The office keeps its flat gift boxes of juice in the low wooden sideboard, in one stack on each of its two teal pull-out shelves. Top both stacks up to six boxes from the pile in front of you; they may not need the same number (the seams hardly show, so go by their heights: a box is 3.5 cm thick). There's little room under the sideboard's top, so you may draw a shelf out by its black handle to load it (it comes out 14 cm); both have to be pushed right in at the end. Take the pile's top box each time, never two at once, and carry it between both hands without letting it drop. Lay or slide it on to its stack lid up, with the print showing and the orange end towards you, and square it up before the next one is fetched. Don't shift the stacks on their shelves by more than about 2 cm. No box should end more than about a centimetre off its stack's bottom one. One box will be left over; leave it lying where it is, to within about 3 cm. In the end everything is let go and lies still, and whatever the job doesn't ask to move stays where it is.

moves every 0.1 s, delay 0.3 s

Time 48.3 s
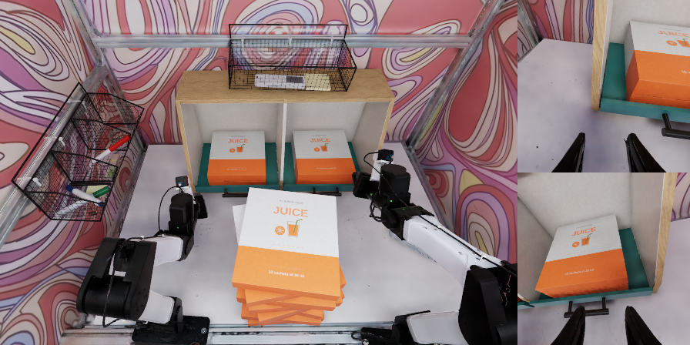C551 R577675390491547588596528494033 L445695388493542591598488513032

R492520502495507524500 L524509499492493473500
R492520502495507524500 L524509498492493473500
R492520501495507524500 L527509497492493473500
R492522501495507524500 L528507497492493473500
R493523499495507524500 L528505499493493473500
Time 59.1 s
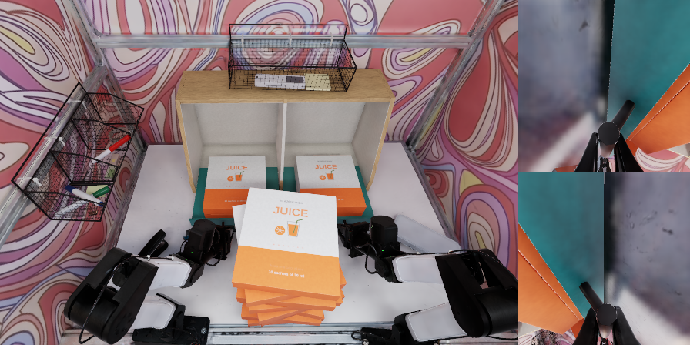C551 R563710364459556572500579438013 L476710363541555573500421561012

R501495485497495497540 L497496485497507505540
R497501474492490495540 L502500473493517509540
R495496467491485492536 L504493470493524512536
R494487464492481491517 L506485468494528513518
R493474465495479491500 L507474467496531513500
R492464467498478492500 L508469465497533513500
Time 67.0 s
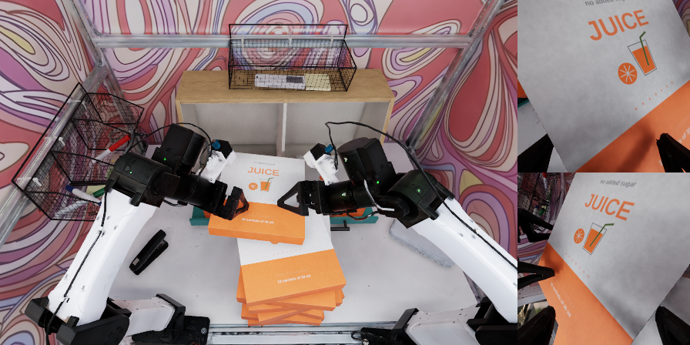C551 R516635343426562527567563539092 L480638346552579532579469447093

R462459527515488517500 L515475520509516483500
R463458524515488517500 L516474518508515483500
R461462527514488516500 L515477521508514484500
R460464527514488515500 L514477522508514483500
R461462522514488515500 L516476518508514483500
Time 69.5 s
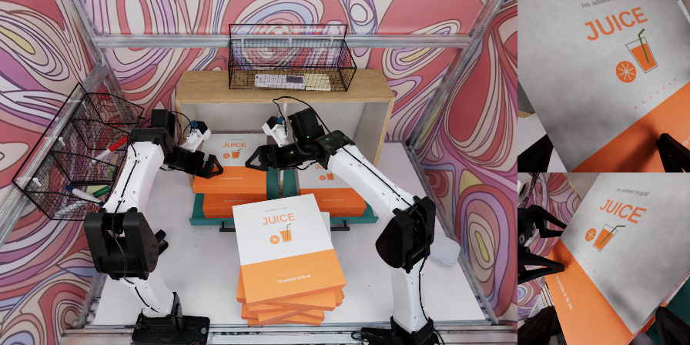C551 R497661389424561521562559552092 L461667391552578535581469451093

R474519499506487510500 L529527503506513492500
R474507497506487511500 L529515501506513492500
R475504497506488510500 L528512501506512492500
R476502496506489510500 L527510499506511492500
R477503494503490510500 L527510495503510492500
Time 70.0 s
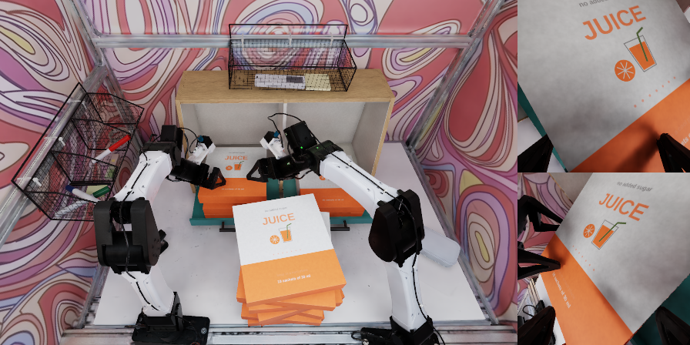C551 R498677390426565516563558552092 L462683392551580531581468451093

R478507492500491509500 L526510492500509491500
R485511493496495505500 L522508491496506492500
R491517494493499501500 L517512488492503494500
R504517497490504500500 L503511493491498496500
R514517499488507499500 L491511497491494497500
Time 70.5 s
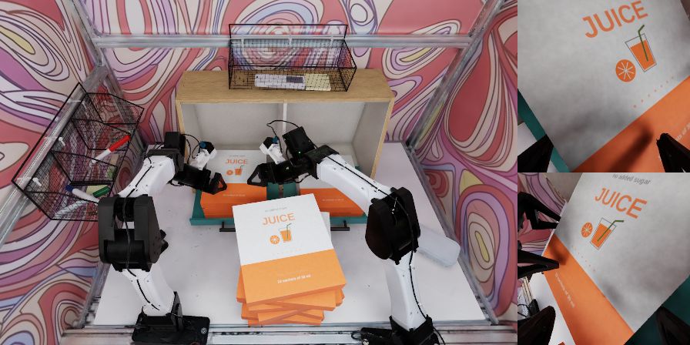C551 R498682391426566515562558552092 L462687393550580533581469450093

R519517500488508498500 L485509499492493498500
R514494500491507499500 L488483503497494499500
R508468502495506501500 L491461506500495499500
R503466502497504502500 L497464505501498498500
R500474501499503502500 L500478499
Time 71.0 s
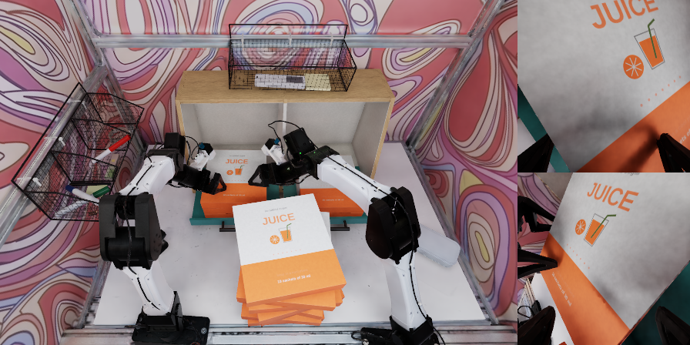C551 R500684391428567514565561546092 L460688393550581530583466456093

R503494497496502500500 L500497491496499498500
R504502495495502499500 L500500491496499498500
R503501496496502500500 L500499494
R502499498497502500500 L500499495
R502499498 L500498496
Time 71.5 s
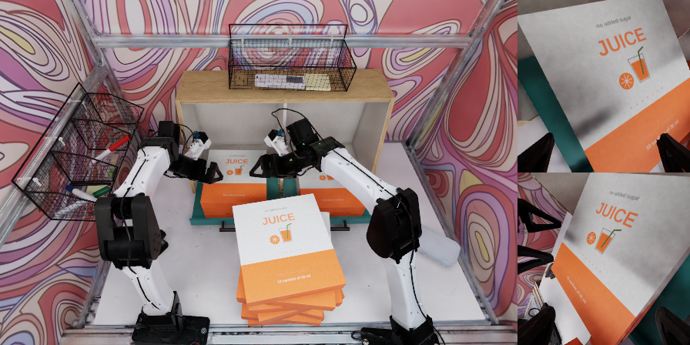C551 R500675392427566516565561545092 L459679395549581533584467457093

R502499499 L500498497
R501498499 L501498497
R501498500 L501498498
R501498500 L502498498
R501498500 L501498500
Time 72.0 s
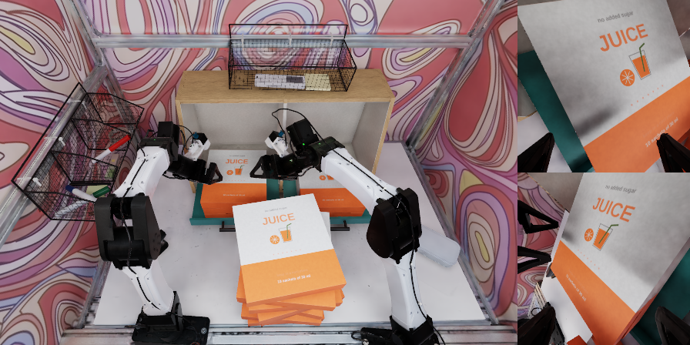C551 R501676392427567515566563542092 L458680394549581532584466458093

R501498500
R501498500
R501498500
R501498500
R506492492501499499500 L503493487497500499500
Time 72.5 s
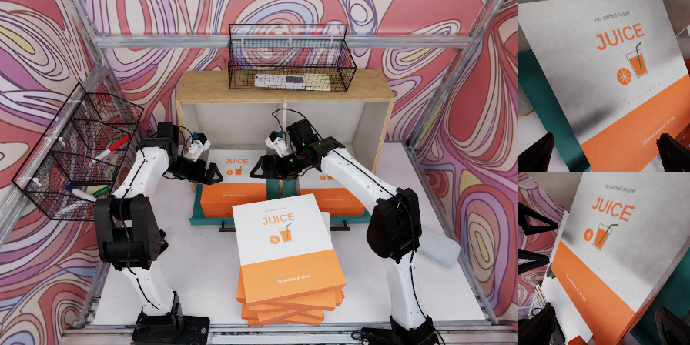C551 R501676392427567515566563541092 L459679394550580532584465458093

R512486483501499497500 L507486474493499497500
R511487484501499497500 L507487475493499497500
R515479478503499496500 L511479465492498495500
R519476473503498494500 L515476457490498494500
R525474464502498492500 L519469448488498494500
R528469460503498492500 L521463444488498493500
R531470457503498492500 L525462443488498493500
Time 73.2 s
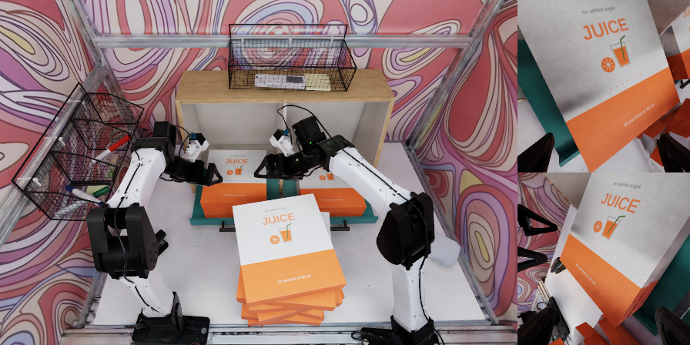C551 R506668385429568515567561542092 L460672385552580530583459462093

R534473456503498492500 L525462445487497492500
R532480461502498491500 L523466451489497493500
R531487466501498491500 L521468458490496494500
R528492472501499492500 L519473464491497495500
R528499471500499491500 L519477465491497495500
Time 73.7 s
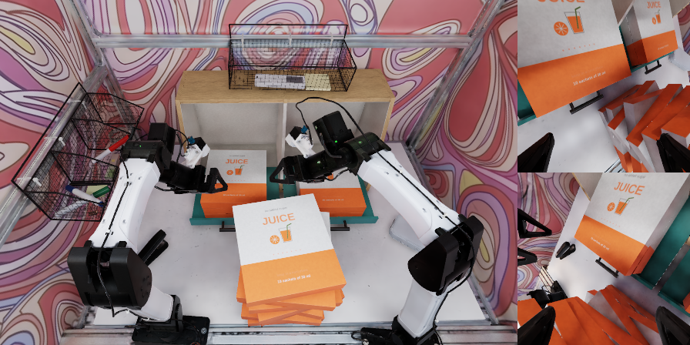C551 R518651368432571519570555547092 L468656365559577524580449469093

R528501468501499491500 L519481463492497495500
R526502470502499492500 L518485464493497496500
R523503466502500492500 L518489462493497496500
R518505465502500492500 L518496461492496497500
R514507467501500492500 L517501465491496498500
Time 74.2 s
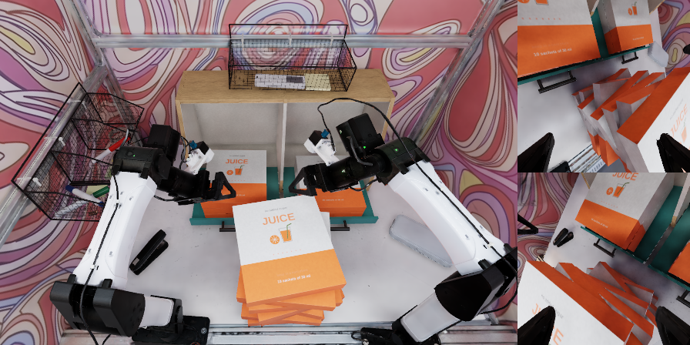C551 R529645355436574521573548549092 L476646351563574522577442474093

R507508464502500492500 L516502467492496498500
R503509462502500493500 L515502469493494498500
R501510465501500493500 L514503474494494498500
R497514468501500494500 L517504474494496499500
R493519471501499493500 L519506476495497499500
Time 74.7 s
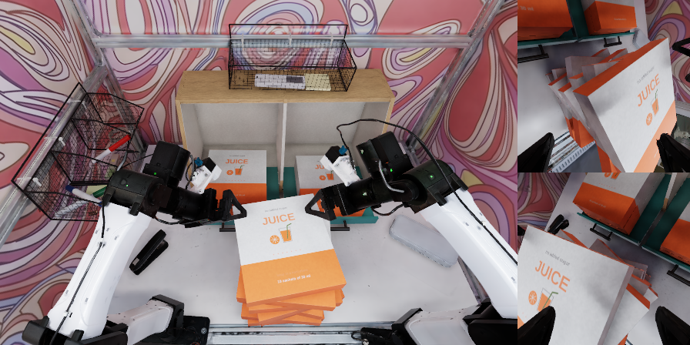C551 R535644339441577525575541552092 L483644333568572516573435479093

R491523475500499493500 L519508481495498500500
R490520480501499494500 L518509483496498500500
R491517485502500495500 L517508488497498500500
R492514491502500496500 L514507493
R492514495501500495500 L512508498499497502500
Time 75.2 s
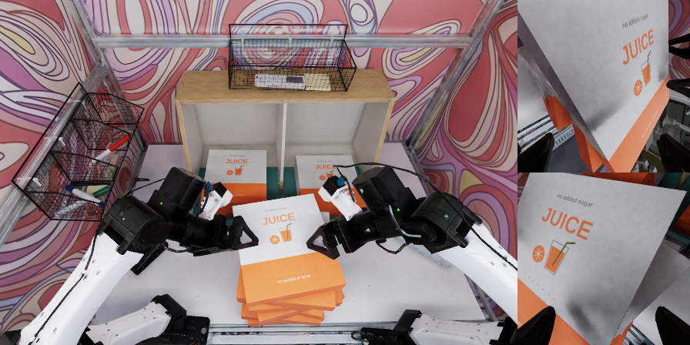C551 R534649324445580523575536556092 L490646318571570508571431483093

R493518497500500494500 L511509501499497503500
R494519498499500494500 L510509503500498503500
R498508498500500496500 L505497505504498499500
R501497498502500498500 L502484506507497496500
R501497499 L502484506507498496500
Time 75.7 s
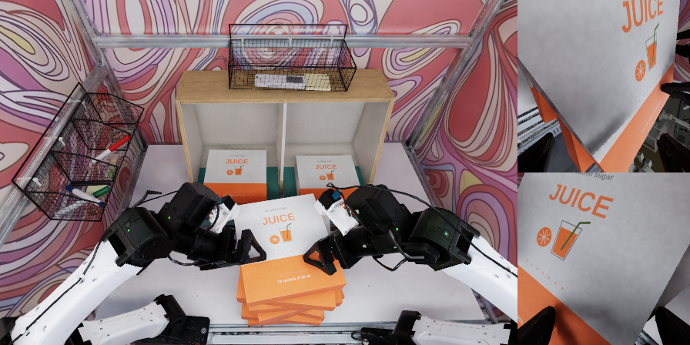C551 R532651319444579524573535558092 L493649312570571502571431485093

R500498499 L503486506506498497500
R498498501 L504492507505499498500
R496498502 L505494507504499499500
R496498502 L505495507504499500500
R496498502 L505495508504499500500
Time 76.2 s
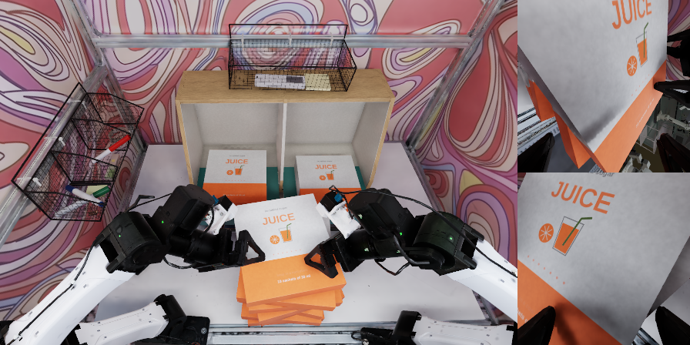C551 R533651318444579525574534558092 L492646311573569505568429484093

R496499503 L505495507504499499500
R497501503 L504497506503499499500
R498502502 L502499503
hold
hold
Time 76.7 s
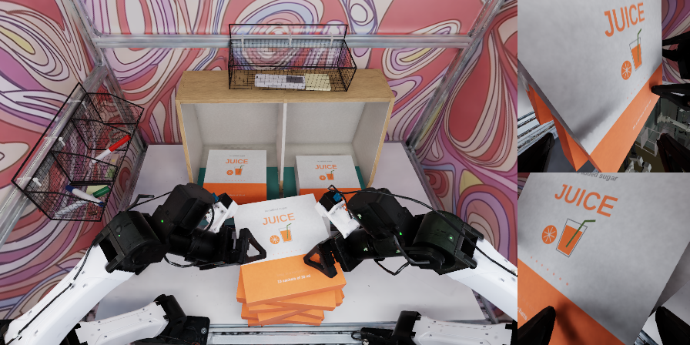C551 R532650319445580525574532559092 L493645313573568508568429482093

hold
hold
R489496495499495505500 L508497501501503499500
R478492490498491508500 L517493502504505496500
R470487490500488511500 L524484504507507492500
R467483492503486513500 L526476505510508487500
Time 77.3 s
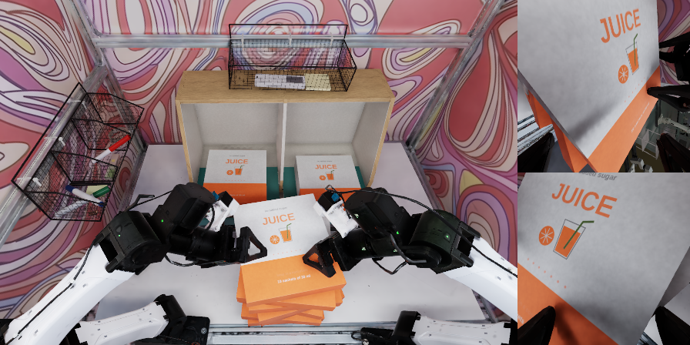C551 R532650319445580525574532559092 L494645314573568509568429481093

R469481492503485512500 L524473505510509488500
R472479491504484510500 L524471505510510489500
R474472495504484512500 L526464508511509488500
R476465499504485514500 L528456512511508485500
R480464507504485516500 L535452521513508481500
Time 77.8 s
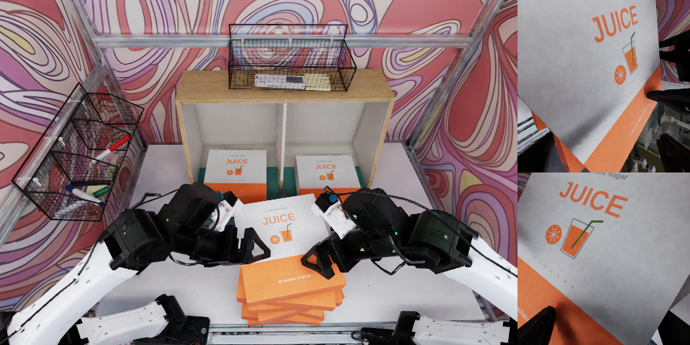C551 R531650318445580524572531561092 L495645313572569508569431479093

R483466512505484517500 L540451528514509479500
R487472517504485517500 L544457533514509479500
R489476517504485517500 L546461536515509480500
R491477518504485517500 L546462537515510480500
R491477518504484518500 L546463538516510480500
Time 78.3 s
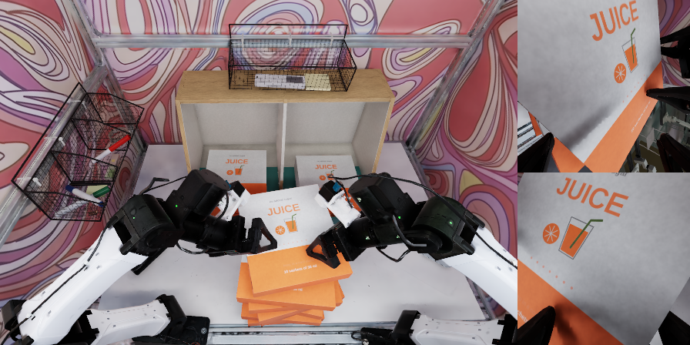C551 R535646325447581525573529562092 L500641319571570508570432477093

R491475519504484518500 L545461537517510480500
R491476519504485518500 L545461537517511480500
R492477519504486517500 L545461537517511480500
R493478519504486517500 L546462538516511481500
R493478519504486517500 L546463538516511481500
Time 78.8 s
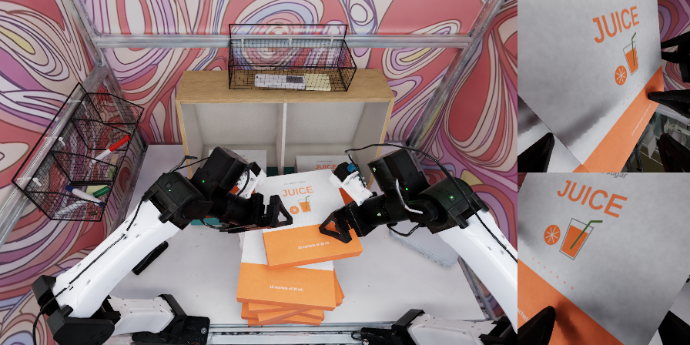C551 R544646338447580527575530559092 L509641333572569511569432474093

R494478520505487517500 L546463538517511481500
R494479521505487518500 L547463538517511481500
R494479521505487518500 L547463537517512481500
R495479523505488518500 L548463538517512482500
R494479524505488518500 L548464537517512482500
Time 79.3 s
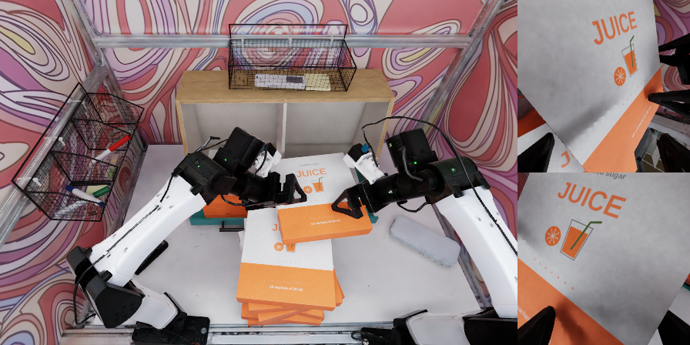C551 R554646351447579531577530556092 L518642349573567515568433470093

R486479512504487517500 L540464524515512482500
R485479512504487517500 L539465524515511483500
R486479513504487518500 L541464525515511483500
R485479510504488518500 L539463523515511483500
R486481514504488518500 L541468526515510484500
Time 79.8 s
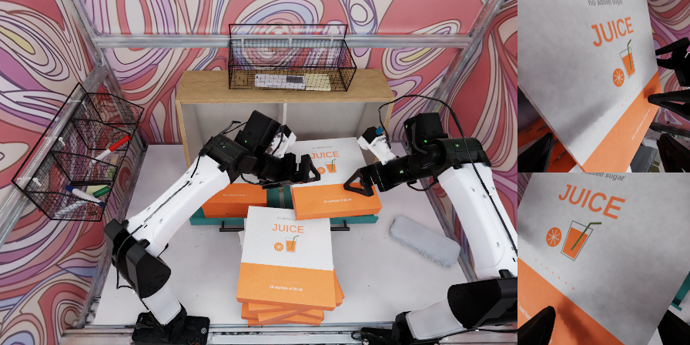C551 R562646364447578534579530554092 L527642363574564519566434465093

R487481517504488518500 L542470527515510485500
R484479514505488518500 L539468523514510485500
R484482518505488518500 L539472523514511486500
R482483519505488517500 L538475521513512488500
R482482521506488517500 L537475519513513488500
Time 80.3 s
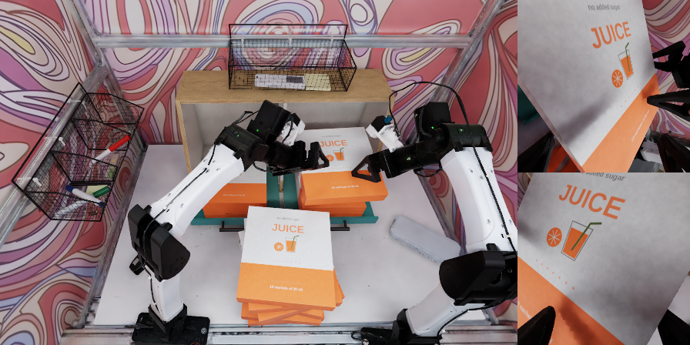C551 R571646376447576538580530552092 L535641375576561522564434462093

R477496518506487516500 L533488513512514489500
R471509513505486514500 L529501506511516491500
R468517513505486513500 L528508505511517491500
R468513511505486512500 L528505503511516490500
R467518510504486512500 L527512503510517491500
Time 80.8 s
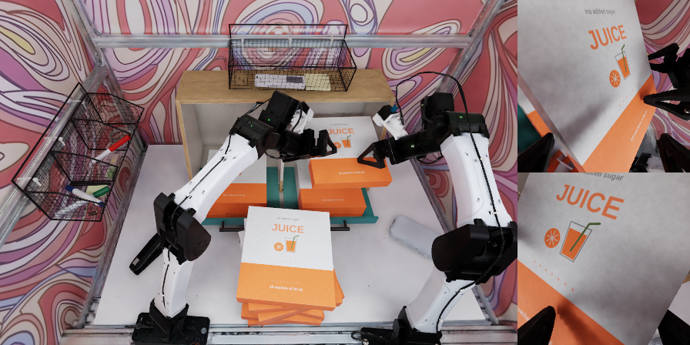C551 R576649387447575540580529552092 L540642385577559525564436457093

R466522508503486511500 L527515502509517492500
R464525506503486511500 L527517503509517492500
R464529507502486510500 L526522505509516493500
R464532507502487510500 L526525505509515493500
R465531506502487510500 L526522506509514493500
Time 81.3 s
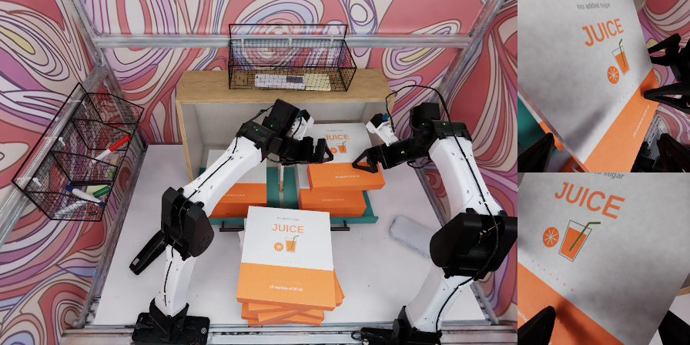C551 R576661392447576538580529553092 L541655390574563523565440453093

R466532503501487510500 L526522505509513493500
R467532501501488509500 L525523504509512493500
R467522498501488509500 L524513502509512492500
R468519495501489509500 L523510500509511492500
R469517494501489509500 L523507500508510492500
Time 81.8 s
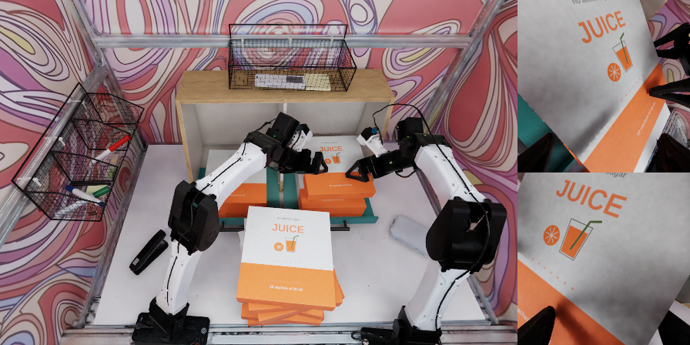C551 R576678396448578535579530553092 L541673393570568519567444452093

R469516490499490510500 L521507498506509492500
R469515488496491510500 L520508496503508493500
R474512488494494509500 L514511496500505496500
R480510487491497508500 L508513497496502498500
R494509491491502507500 L495510500494498500500
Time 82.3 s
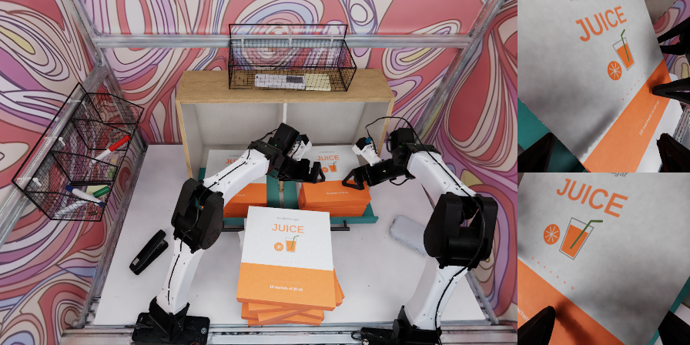C551 R576687396449579532580530552092 L540683393568571517569445452093

R507509495490506505500 L484510502492494501500
R514509497490508504500 L478511503491492502500
R513486500494507503500 L484489501494494501500
R509463502498506503500 L490461503497495498500
R506465501499504502500 L494458503500497497500
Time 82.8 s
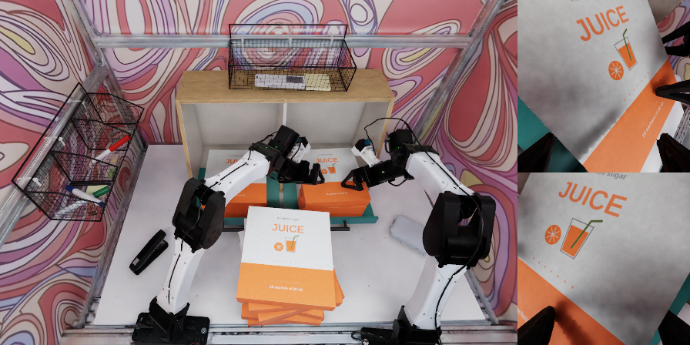C551 R576688396448580530580533549092 L540685393567572516570444456093

R502481496498502503500 L495467501500498498500
R501500489494502503500 L491489496497499500500
R501504488494501503500 L490497495496499501500
R501504490495501503500 L492495497
R502503491496501503500 L492495498
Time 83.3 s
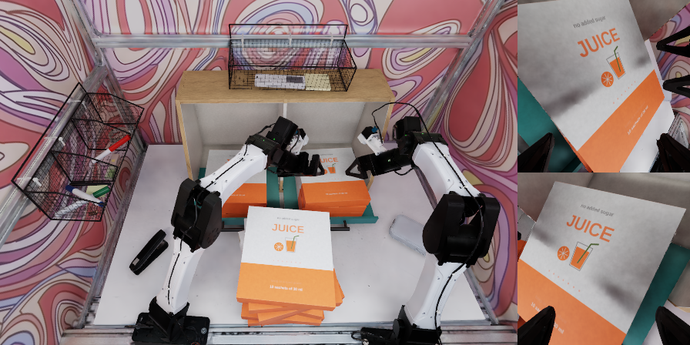C551 R578678399449579535582532547092 L539677395568571518571443459093

R502503493496501502500 L493494498
R501501495497501502500 L495493499
R499500497 L498493498
R498499499 L500494498
R498499500 L501498498
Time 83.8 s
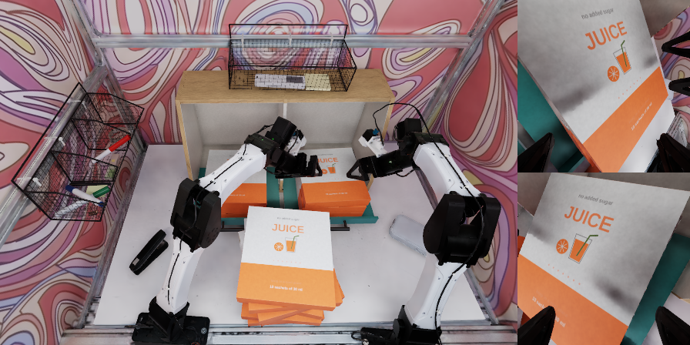C551 R579679397449580532583535544092 L537677395567572517572443461093

hold
L501502499
L501502500
L501502500
L501502500
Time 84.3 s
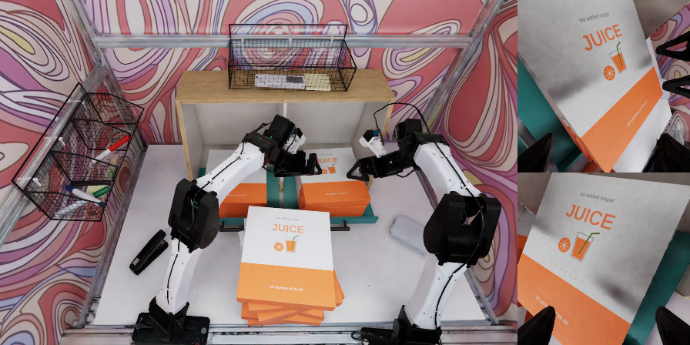C551 R578679396448580531582536544092 L537675394568571517571442461093

L501502500
L501502500
L501502500
L501502500
L501502500
R496493487498500502500 L491497492501500502500
R492485475496501503500 L482491485502500503500
R492485476496501503500 L483490486503500502500
R488477472497501503500 L480480485506500502500
R485477469497501504500 L475478483507500502500
R482480464495500504500 L471481480506500504500
R478478461495500505500 L468481479506500504500
R477478462495500505500 L466482479506500504500
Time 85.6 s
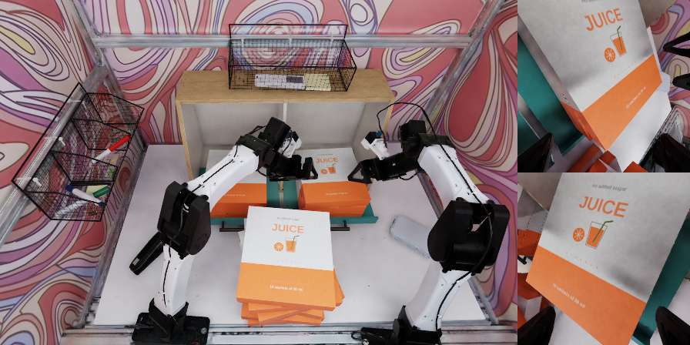C551 R577675388447579529582540541092 L531672386566573517572443461093

R476480460494500505500 L464486476505500505500
R482486472496500504500 L473492485504500505500
R482487471495500503500 L474492484504500505500
R481487470495501504500 L471494482503499506500
R477485464494501504500 L464495475502499507500
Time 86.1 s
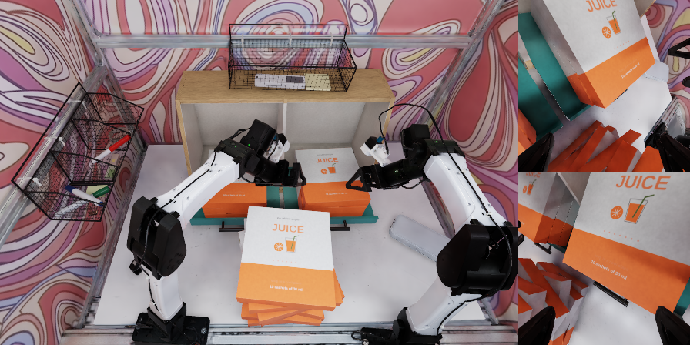C551 R569666374443578526580546539092 L520663376565573520573446458093

R482486471496501503500 L471493482502499506500
R482485472496501503500 L471492482503499506500
R481487470495501504500 L470495480502499507500
R478488465494501504500 L464497474501499509500
R483490473496501503500 L472497481501499507500
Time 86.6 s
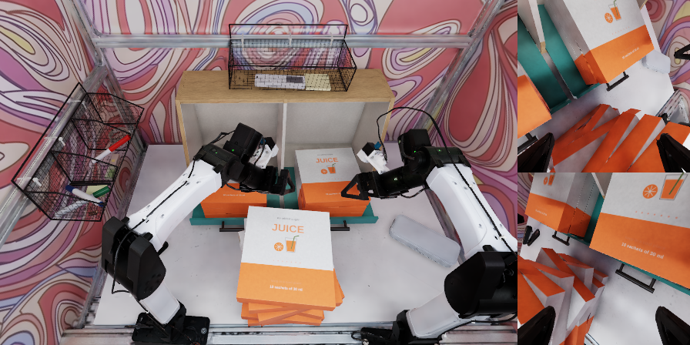C551 R563661363440577524579550536092 L511658367563574523575450457093

R482489473496501504500 L471498479502499507500
R480491471496502504500 L470502477501498508500
R476493466495501504500 L465503473501498510500
R475492463495502504500 L468500468501497510500
R476491465496502504500 L471501465502497510500
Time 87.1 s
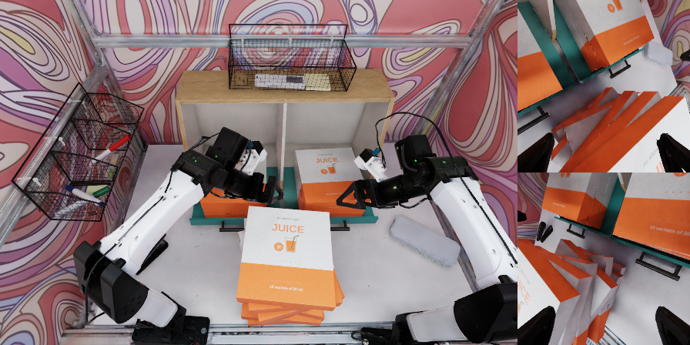C551 R556657352437575520577555533092 L502655357559577524578454457093

R477494468496503504500 L476505463500496510500
R478497469496503503500 L483507460500496509500
R479499470496504503500 L488507460500496508500
R481499474497504502500 L491507464501495508500
R483501475498503502500 L496511466501496507500
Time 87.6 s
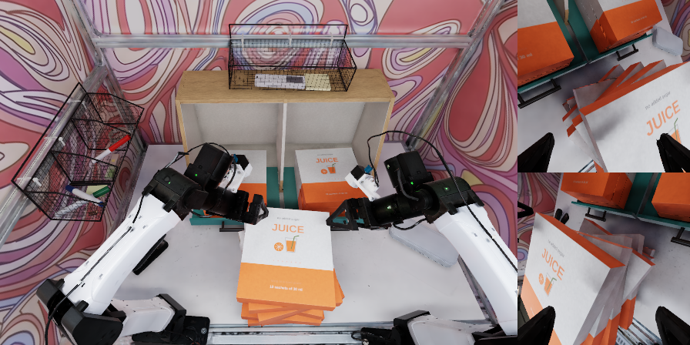C551 R546654334432572514572562531092 L493652343554580528581461457093

R484503476498502502500 L501516468502497506500
R486505477 L503520471502498506500
R487505480499501501500 L505520476502499506500
R489504485 L505517482503498505500
R492503492501502500500 L505514489504498504500
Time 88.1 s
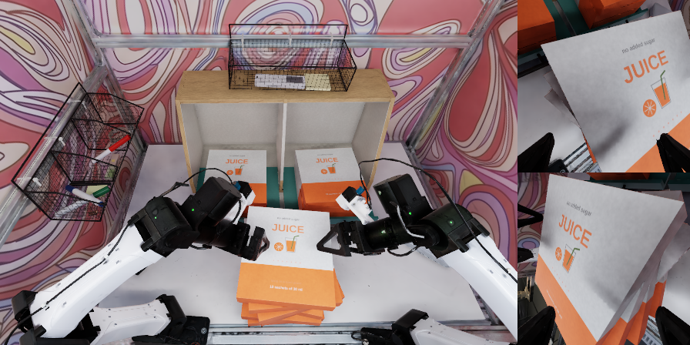C551 R538655319430571508569566529092 L494655323552582525580465451093

R493506496501502499500 L504514494504497504500
R495507500501502499500 L503514498503497504500
R495507502501501499500 L502516499502498505500
R496496505504501501500 L500505501503498502500
R496486507507501503500 L498495502503499499500
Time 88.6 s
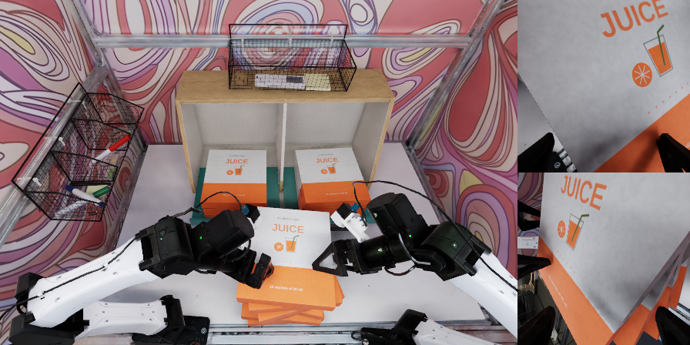C551 R536657311429571504569567528092 L496659315550583525579467448093

R496486508507501503500 L497495502503499500500
R497487508507501502500 L497496503503499500500
R496488508506501502500 L498498503
R497489508506501501500 L499499504502498502500
R497489508506501501500 L499500504502498502500
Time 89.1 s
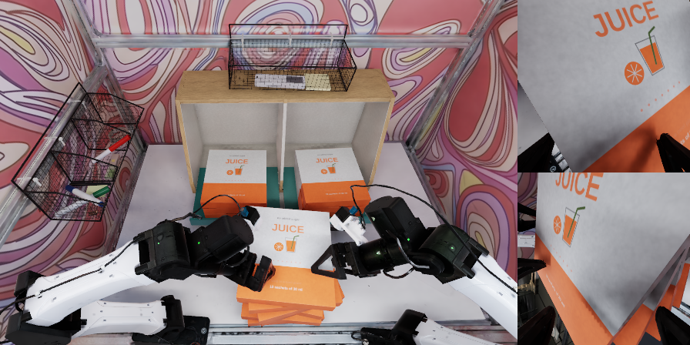C551 R535658311429570504569568527092 L497658315553581526578466448093

R497490508506501501500 L499500504502498502500
R497492507505501501500 L500499503
R498497505 L500499503
R498499503 L501499502
hold
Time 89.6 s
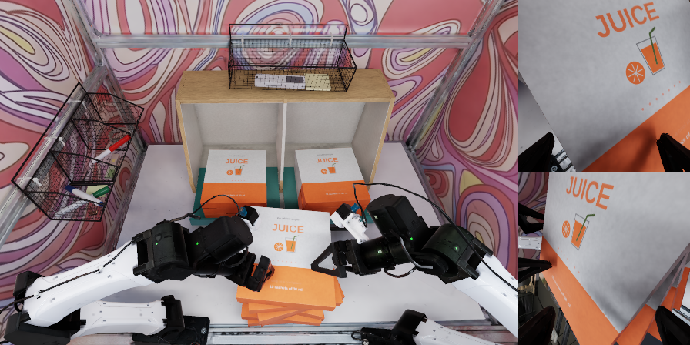C551 R535655312428569507568567529092 L496659315552581528579467448093

hold
hold
hold
hold
R492496499501497503500 L512496495499504496500
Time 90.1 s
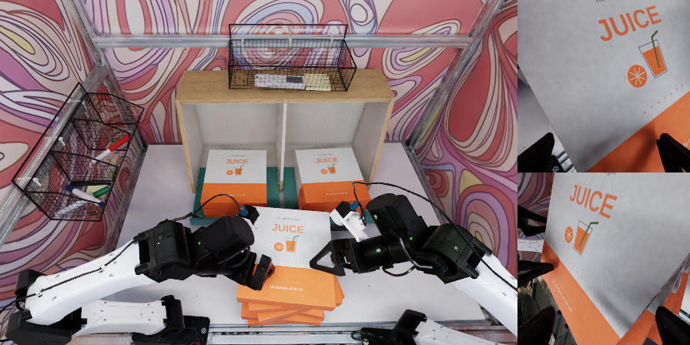C551 R534655313428569509568567530092 L496658316551581529580468449093

R484493500504494505500 L523492490498508492500
R479486499506491509500 L533485490499511488500
R476480499508489513500 L538479491501512484500
R478476499509488512500 L534477492503513486500
R479473498510487511500 L530474493505514488500
R477465502510488512500 L530467496504515487500
R476457508510490514500 L529460499503514485500
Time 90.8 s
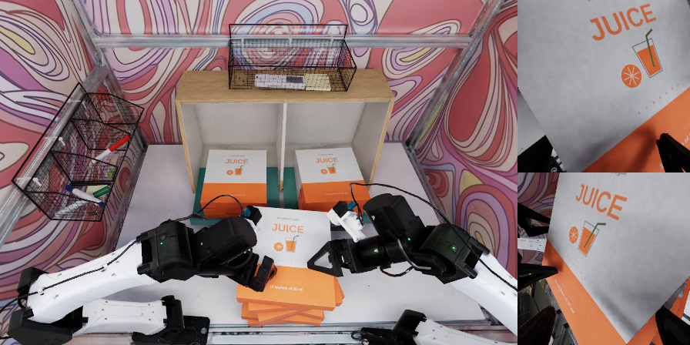C551 R533655313428569508567566533092 L498658315551581528579469447093

R471455519512490517500 L526457508504515481500
R465454528515490519500 L523458513505516478500
R462460535515490519500 L521465520504517479500
R459464539515489519500 L519469525505518480500
R459466541514489518500 L518471528505517481500
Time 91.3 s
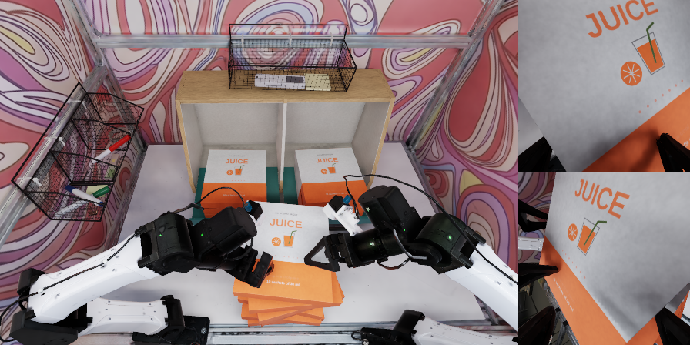C551 R531651316429570508568565535092 L495655319548583528578473444093

R460466541514488518500 L517473529506518482500
R466466528514488518500 L523473517506519482500
R465466527514488518500 L521473518507519481500
R464466528514487518500 L519474520507518481500
R465465525513487518500 L521473517506517481500
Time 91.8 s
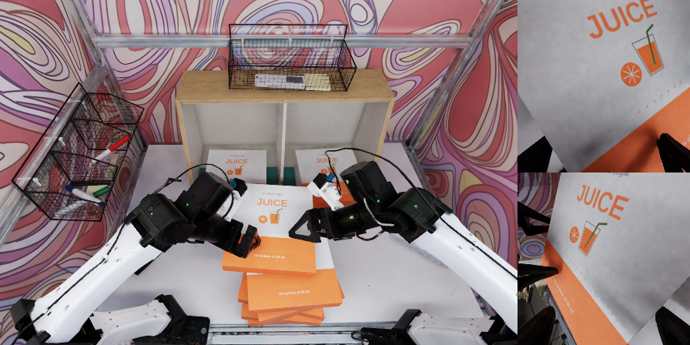C551 R523651332428569510567565537092 L487655333548583529580472447093

R464467529513487518500 L519474521507516482500
R464468529513487517500 L518474523507516482500
R465466524513487517500 L519473520507516482500
R463468527513487517500 L517474523507515482500
R463469528512487517500 L516475525507516482500
